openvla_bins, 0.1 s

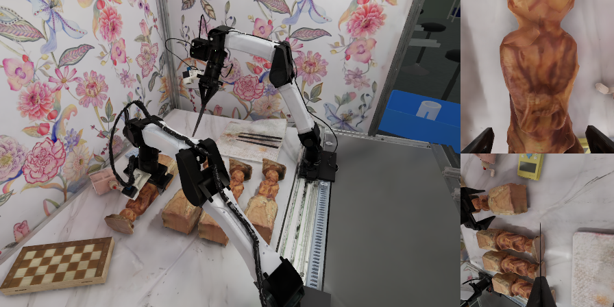R -97 -197 1012, -29 94 20, 37 -8 92, 2. L -271 107 893, -20 74 65, -92 -36 13, 95. Camera 675, -1 -80 -59

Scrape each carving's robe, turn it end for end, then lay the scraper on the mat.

128 128 128 128 128 128 0 128 128 129 128 128 128 255
